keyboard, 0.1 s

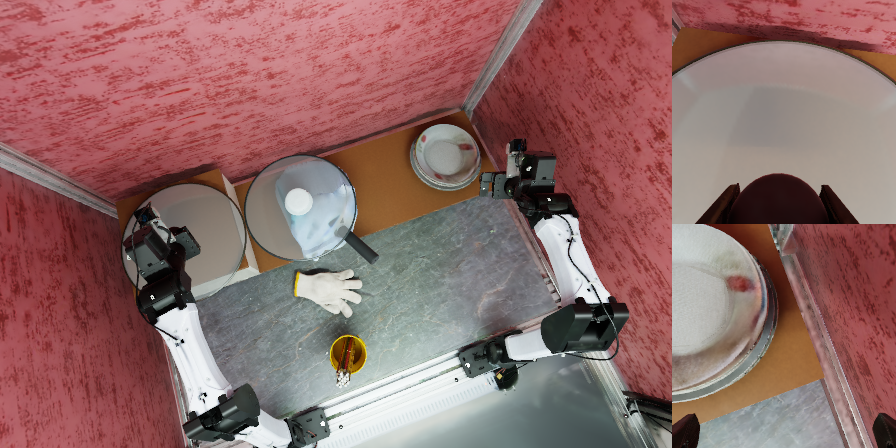R 447 874 365, 7 80 60, 99 -11 2, 99. L -400 808 188, -34 71 62, 88 0 48, 48. Camera 1064, -1 97 26, 100 1 0

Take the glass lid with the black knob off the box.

R> d3 s1 x1 L> r1 x43
